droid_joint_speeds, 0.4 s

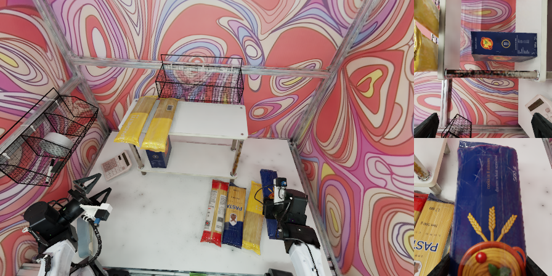R joints -7 50 33 -27 -5 -5, 276 -322 146, 73 0 -68, -1 -100 -1, 62. L joints 40 49 15 31 70 91, 266 322 228, 87 -48 -1, -3 -2 -100, 93. Camera -61 -64 861, 68 2 -74, 5 -100 2

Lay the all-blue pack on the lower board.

[0.87, -0.16, 0.01, -0.19, 0.55, 0.54, 0.78, -0.01, 0.01, 0.01, -0.03, -0.02, 0.03, 0.00]
